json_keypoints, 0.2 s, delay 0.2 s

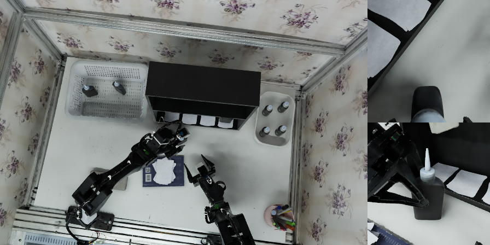R 318 -89 95, 75 63 -19, 64 -77 1, 76. L 397 -8 74, 43 -52 -74, -77 -64 0, 52. Camera 157 -62 1481, 22 4 -97, 20 -98 1
{"right": {"points": [227.8, -164.6, 117.9, 287.5, -52.3, 94.6, 349.2, -126.4, 95.1]}, "left": {"points": [344.9, 54.8, 162.2, 369.1, -30.7, 73.8, 424.3, 15.6, 73.5]}}

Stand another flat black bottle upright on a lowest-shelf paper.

{"right": {"points": [234.2, -160.7, 117.4, 294.2, -48.0, 96.4, 356.1, -122.3, 97.0]}, "left": {"points": [317.7, 107.9, 207.0, 350.0, 21.4, 122.2, 403.0, 71.0, 122.8]}}
